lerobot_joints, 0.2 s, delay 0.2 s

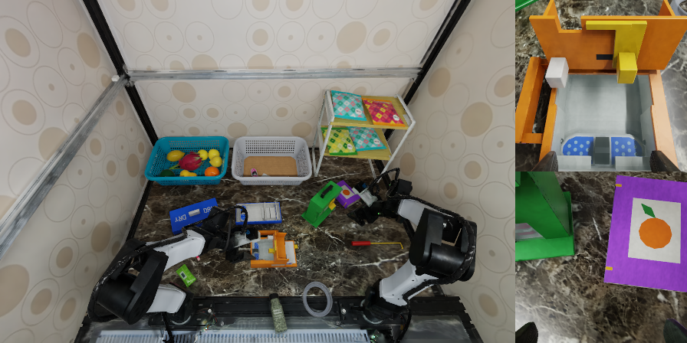R joints -20 95 52 -23 -31 -53, 355 -346 59, 49 37 -79, 62 -79 2, 93. L joints -26 78 27 -9 43 51, 192 83 59, 3 -78 -63, -100 -3 0, 65. Camera -122 65 875, 64 0 -77, 0 -100 0
{"right_j1.pos": -20.0, "right_j2.pos": 94.9, "right_j3.pos": 51.7, "right_j4.pos": -23.4, "right_j5.pos": -30.9, "right_j6.pos": -53.1, "right_grip.pos": 99, "left_j1.pos": -25.9, "left_j2.pos": 78.5, "left_j3.pos": 27.2, "left_j4.pos": -8.8, "left_j5.pos": 43.1, "left_j6.pos": 51.1, "left_grip.pos": 69}

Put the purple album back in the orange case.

{"right_j1.pos": -20.9, "right_j2.pos": 98.8, "right_j3.pos": 53.1, "right_j4.pos": -17.0, "right_j5.pos": -30.6, "right_j6.pos": -46.2, "right_grip.pos": 100, "left_j1.pos": -25.9, "left_j2.pos": 78.5, "left_j3.pos": 27.3, "left_j4.pos": -10.4, "left_j5.pos": 42.2, "left_j6.pos": 51.2, "left_grip.pos": 71}
